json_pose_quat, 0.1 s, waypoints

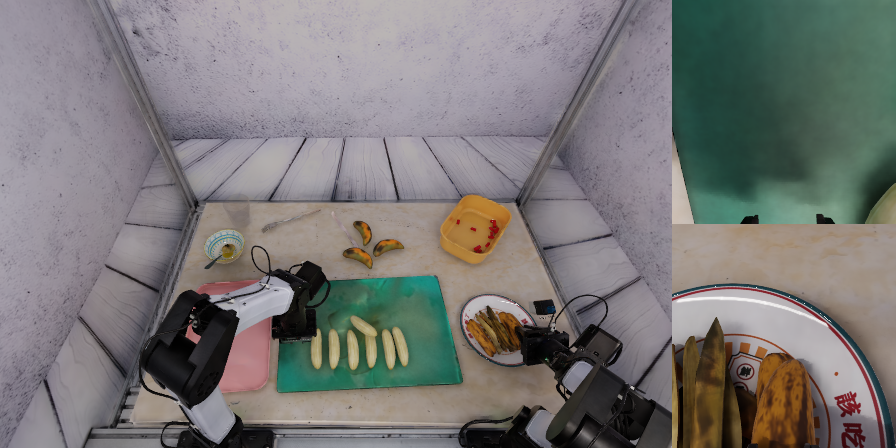R 249 -395 55, 79 12 -60, 15 -99 0, 16. L 237 168 37, 1 1 -100, 8 -100 -1, 22. Camera -133 63 888, 66 1 -75, 0 -100 -1
{"right": {"position": [0.249, -0.395, 0.055], "rotation": [0.033, -0.891, -0.068, -0.448], "gripper": 0.016}, "left": {"position": [0.237, 0.168, 0.037], "rotation": [0.006, -0.999, -0.038, -0.005], "gripper": 0.022}}

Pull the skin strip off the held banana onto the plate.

{"right": {"position": [0.248, -0.393, 0.055], "rotation": [0.039, -0.892, -0.066, -0.445], "gripper": 0.014}, "left": {"position": [0.233, 0.166, 0.037], "rotation": [0.003, -0.999, -0.040, 0.003]}}
